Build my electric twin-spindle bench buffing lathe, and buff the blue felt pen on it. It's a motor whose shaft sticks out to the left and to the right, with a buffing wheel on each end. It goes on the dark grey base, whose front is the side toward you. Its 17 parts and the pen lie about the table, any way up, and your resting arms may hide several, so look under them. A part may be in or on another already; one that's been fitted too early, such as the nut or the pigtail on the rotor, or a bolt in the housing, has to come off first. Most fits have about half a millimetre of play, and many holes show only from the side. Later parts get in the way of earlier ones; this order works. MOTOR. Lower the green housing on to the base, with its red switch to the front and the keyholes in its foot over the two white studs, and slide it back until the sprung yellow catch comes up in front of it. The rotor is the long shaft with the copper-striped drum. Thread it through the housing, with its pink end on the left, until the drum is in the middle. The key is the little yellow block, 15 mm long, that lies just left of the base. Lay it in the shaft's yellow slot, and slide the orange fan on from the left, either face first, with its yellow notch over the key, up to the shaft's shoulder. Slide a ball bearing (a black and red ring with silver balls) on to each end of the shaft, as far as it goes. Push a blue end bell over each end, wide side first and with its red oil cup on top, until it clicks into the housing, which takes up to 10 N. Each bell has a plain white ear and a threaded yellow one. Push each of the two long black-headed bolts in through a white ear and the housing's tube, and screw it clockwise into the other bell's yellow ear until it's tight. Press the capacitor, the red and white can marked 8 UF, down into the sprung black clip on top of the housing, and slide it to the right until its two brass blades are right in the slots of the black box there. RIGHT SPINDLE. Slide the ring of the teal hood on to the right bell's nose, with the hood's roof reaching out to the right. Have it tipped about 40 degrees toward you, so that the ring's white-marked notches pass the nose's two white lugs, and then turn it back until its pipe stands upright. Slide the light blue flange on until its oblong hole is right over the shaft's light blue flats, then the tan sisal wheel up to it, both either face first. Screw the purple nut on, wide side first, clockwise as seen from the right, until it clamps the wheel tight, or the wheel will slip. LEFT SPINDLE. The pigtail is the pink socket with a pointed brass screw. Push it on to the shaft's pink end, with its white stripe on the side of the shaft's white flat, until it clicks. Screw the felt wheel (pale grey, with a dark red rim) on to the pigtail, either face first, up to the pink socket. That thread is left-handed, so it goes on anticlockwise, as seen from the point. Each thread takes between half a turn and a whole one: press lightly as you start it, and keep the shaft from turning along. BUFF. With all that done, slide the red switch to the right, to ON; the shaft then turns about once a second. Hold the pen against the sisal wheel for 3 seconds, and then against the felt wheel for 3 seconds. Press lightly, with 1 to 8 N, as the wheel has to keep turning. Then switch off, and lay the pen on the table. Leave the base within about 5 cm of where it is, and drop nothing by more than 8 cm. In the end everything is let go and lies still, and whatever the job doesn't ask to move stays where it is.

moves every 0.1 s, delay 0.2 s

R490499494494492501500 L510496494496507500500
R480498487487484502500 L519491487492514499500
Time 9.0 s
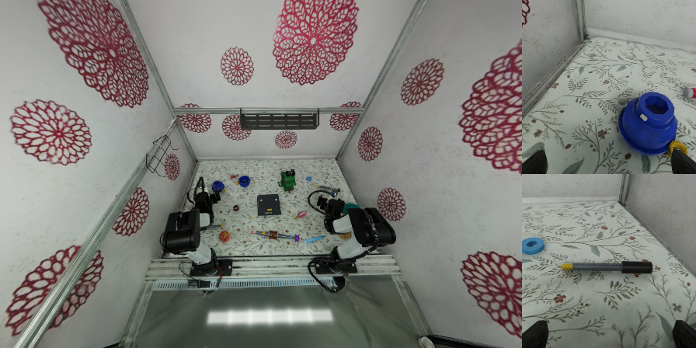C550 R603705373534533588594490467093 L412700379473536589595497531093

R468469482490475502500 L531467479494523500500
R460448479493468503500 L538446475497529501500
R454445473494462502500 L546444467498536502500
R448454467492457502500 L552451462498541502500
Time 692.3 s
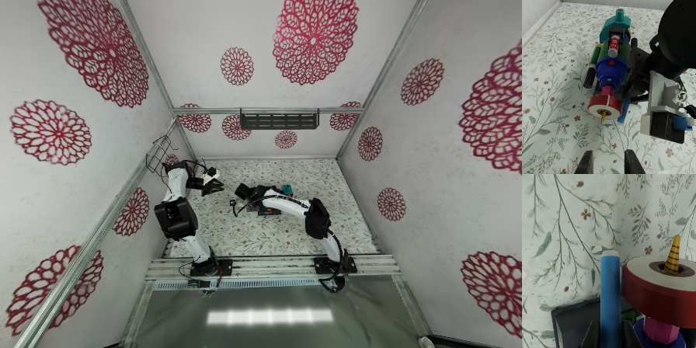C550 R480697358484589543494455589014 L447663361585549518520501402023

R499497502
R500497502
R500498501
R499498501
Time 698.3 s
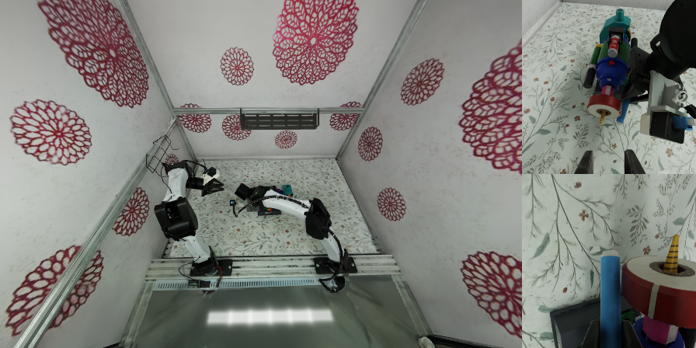C550 R480697358483588544494455589014 L447663361585549518520501402023

hold
hold
hold
hold
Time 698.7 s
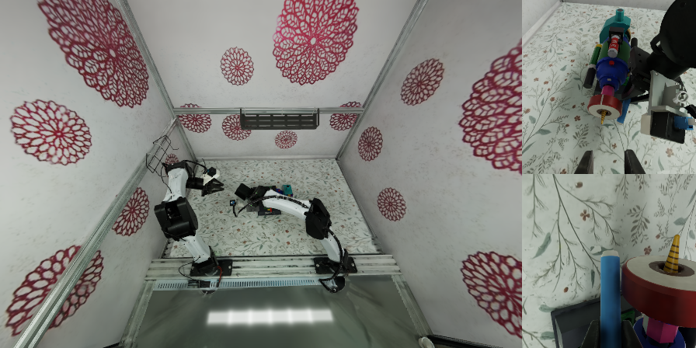C550 R480697358483588544494455589014 L447663361585549518520501402023

hold
hold
hold
hold
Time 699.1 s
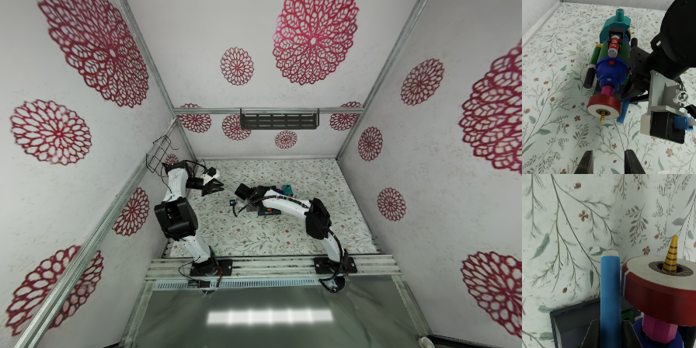C550 R480697358483588544495454589014 L447663361585549518520501402023

hold
hold
hold
hold
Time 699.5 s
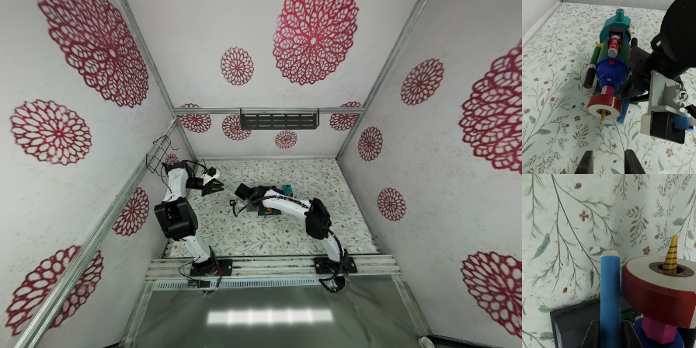C550 R480697358483588544494454589014 L447663361585549518520501402023

hold
hold
hold
hold
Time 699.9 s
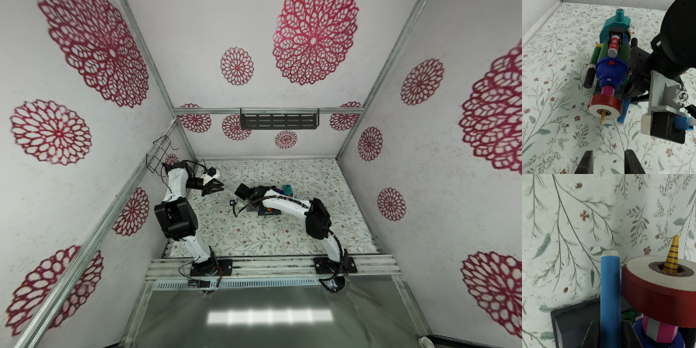C550 R480697358483588544494455589014 L447663361585549518520501402023

hold
R501505492
R502509483
R503513477
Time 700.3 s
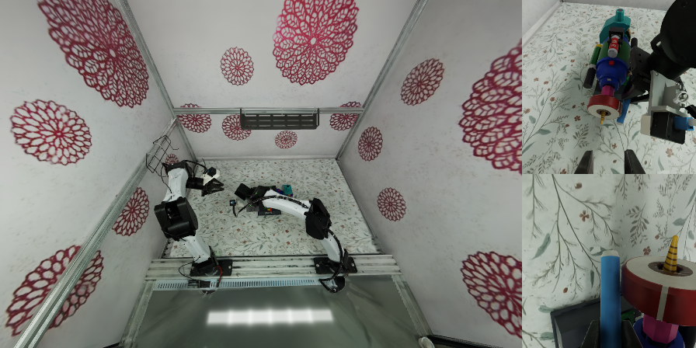C550 R480697358483588544495454589014 L447663361585549518520501402023

R504512468
R504508468496497499490
R503506469494496498490
R504509472493496497490
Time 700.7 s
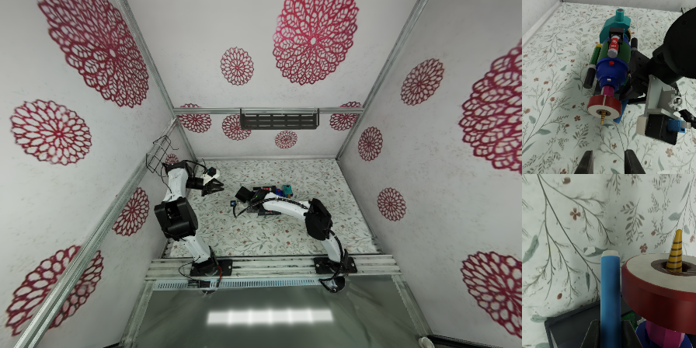C550 R480699358483584551500448586014 L447663361585549518520501402023

R507513474492496495490
R508513474491496495490
R509513474491495495490
R509512477491496495490
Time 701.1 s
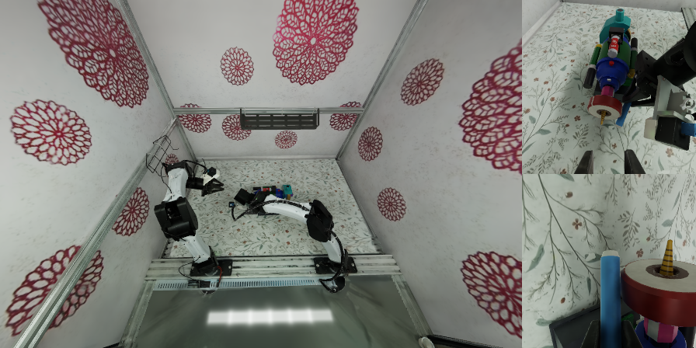C550 R479698357481583552500447585014 L447663361585549518520501402023

R507512479491496495490
R505514482492497495490
R506513487494497495490
R506510493496499496490
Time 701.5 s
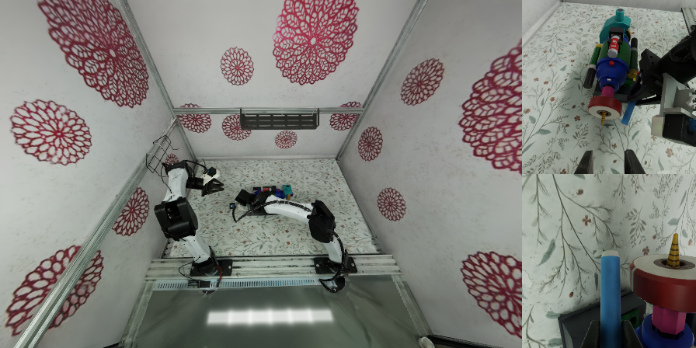C550 R480698353481585548498450587014 L447663361585549518520501402023

R505507497498499497490
R503504500
R501502501
R501501502
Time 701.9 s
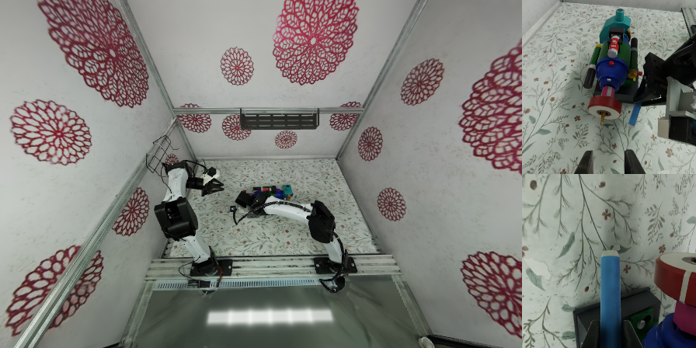C550 R481700351483588545496454589014 L447663361585549518520501402023

R500500502
R500500502
hold
hold
